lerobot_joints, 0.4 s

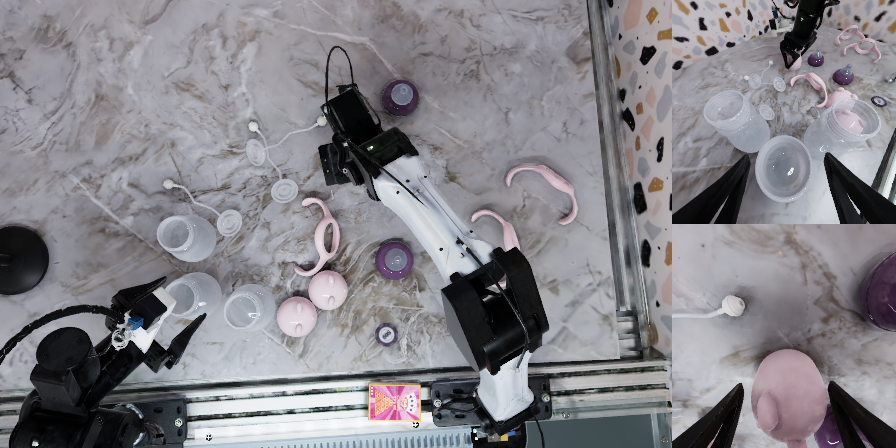R joints 26 126 94 -45 3 16, 427 -107 26, 24 4 -97, 17 -99 0, 85. L joints -14 32 19 -25 26 19, 201 179 134, 59 -60 -54, -72 -70 0, 75. Camera 221 -45 943, 10 -2 -99, -6 -100 1
{"right_j1.pos": 26.4, "right_j2.pos": 126.0, "right_j3.pos": 94.1, "right_j4.pos": -44.7, "right_j5.pos": 3.4, "right_j6.pos": 16.2, "right_grip.pos": 91, "left_j1.pos": -13.9, "left_j2.pos": 31.6, "left_j3.pos": 19.1, "left_j4.pos": -24.5, "left_j5.pos": 26.4, "left_j6.pos": 18.6, "left_grip.pos": 80}

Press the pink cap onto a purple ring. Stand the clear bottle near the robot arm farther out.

{"right_j1.pos": 26.1, "right_j2.pos": 126.4, "right_j3.pos": 94.2, "right_j4.pos": -43.9, "right_j5.pos": 3.6, "right_j6.pos": 16.0, "right_grip.pos": 89, "left_j1.pos": -14.2, "left_j2.pos": 32.4, "left_j3.pos": 18.9, "left_j4.pos": -22.6, "left_j5.pos": 25.6, "left_j6.pos": 17.9, "left_grip.pos": 79}
